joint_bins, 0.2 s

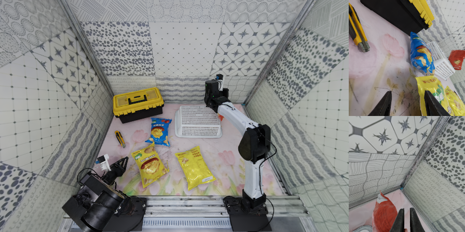R joints 18 124 114 -14 66 -5, 572 -268 293, 65 -74 -18, -62 -65 45, 7. L joints 60 72 5 7 75 11, 216 352 74, 90 -38 -22, -11 -68 73, 49. Camera -41 61 799, 63 0 -78, 0 -100 0

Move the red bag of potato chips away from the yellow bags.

137 141 144 123 132 105 17 128 128 128 128 128 128 134
